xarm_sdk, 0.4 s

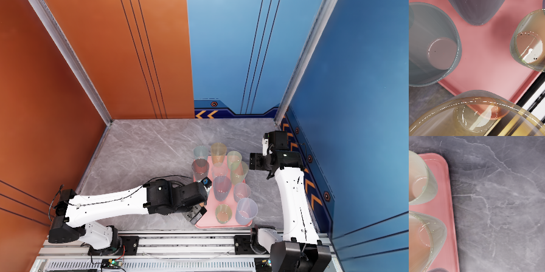R 271 -334 219, 49 -4 -87, -9 -100 0, 93. L 112 -45 180, 28 -32 -91, -76 -65 0, 83. Camera -127 -87 880, 64 1 -77, -1 -100 -1
right.set_servo_cartesian([270.5, -333.7, 218.6, -179.9, -29.2, -5.3])
right.set_gripper_position(839)
left.set_servo_cartesian([112.2, -44.9, 180.3, -179.7, -24.8, -49.5])
left.set_gripper_position(752)

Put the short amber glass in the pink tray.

right.set_gripper_position(850)
left.set_servo_cartesian([110.6, -70.7, 187.9, -179.4, -27.0, -48.9])
left.set_gripper_position(610)
